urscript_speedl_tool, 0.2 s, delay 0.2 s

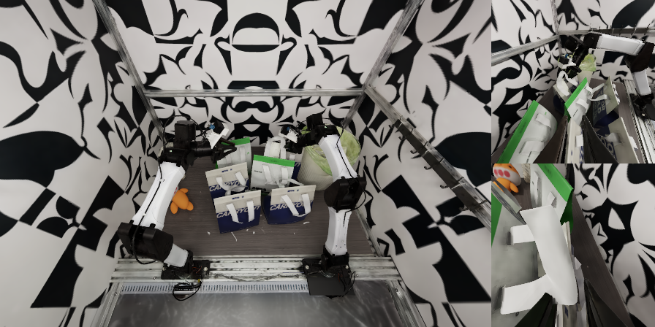R 208 632 628, -63 69 36, 30 -21 93, 36. L -45 490 477, 90 26 34, 35 3 -94, 22. Camera 893, 1 78 63, 100 -1 0

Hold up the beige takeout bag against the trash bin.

speedl(in_tool([-0.002, 0.001, 0.001, -0.01, 0.02, 0.00]), a=5) # right
rq_move(255) # right
speedl(in_tool([0.000, 0.000, 0.000, 0.00, 0.00, 0.00]), a=5) # left
rq_move(196) # left
